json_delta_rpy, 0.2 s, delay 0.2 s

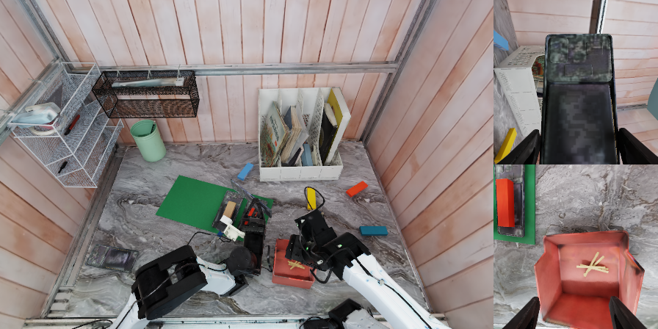R 195 -219 119, 35 16 -92, -31 -91 -28, 65. L 331 -106 174, 96 -20 19, -18 8 98, 76. Camera -77 -55 889, 63 -4 -78, -9 -100 -2

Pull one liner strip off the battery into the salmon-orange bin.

{"right": {"position": {"x": 0.4, "y": 0.2, "z": 0.1}, "grip": 0.74}, "left": {"position": {"x": 0.2, "y": -0.1, "z": 0.3}, "grip": 0.64}}
